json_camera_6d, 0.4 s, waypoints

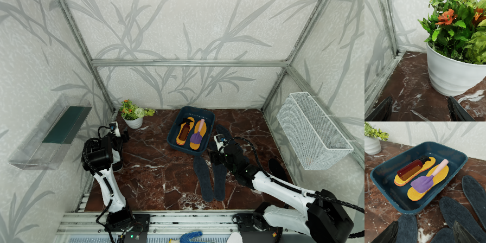R 168 141 832, -33 -32 89, 93 -29 24, 69. L -393 53 1017, -10 -62 77, 99 -11 4, 68. Camera 889, 0 -64 -77
{"right": {"position": [0.168, 0.141, 0.832], "rotation": [-0.181, -0.904, -0.388, 0.926, -0.290, 0.243], "gripper": 0.069}, "left": {"position": [-0.393, 0.053, 1.017], "rotation": [-0.062, -0.773, -0.631, 0.993, -0.114, 0.043], "gripper": 0.068}}

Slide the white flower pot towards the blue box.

{"right": {"position": [0.118, 0.124, 0.848], "rotation": [-0.174, -0.885, -0.432, 0.925, -0.298, 0.238], "gripper": 0.094}, "left": {"position": [-0.408, 0.033, 1.044], "rotation": [-0.116, -0.735, -0.669, 0.979, -0.200, 0.050], "gripper": 0.020}}
